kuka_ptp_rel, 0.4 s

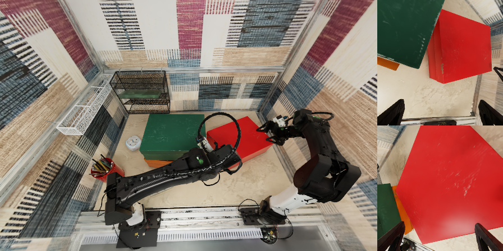R joints -26 97 89 -69 -38 4, 363 -371 195, 42 47 -78, -30 -73 -61, 92. L joints -72 97 98 -58 -27 -88, 208 -68 256, 57 -33 -76, 25 -81 54, 93. Camera -42 57 796, 63 -1 -78, -3 -100 -1

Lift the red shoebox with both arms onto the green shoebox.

R: PTP_REL {A1 -0.73, A2 11.36, A3 13.62, A4 -4.27, A5 -3.30, A6 -9.04}
R: GRIP(91.3)
L: PTP_REL {A1 -0.06, A2 7.78, A3 2.67, A4 5.98, A5 -2.93, A6 -0.51}
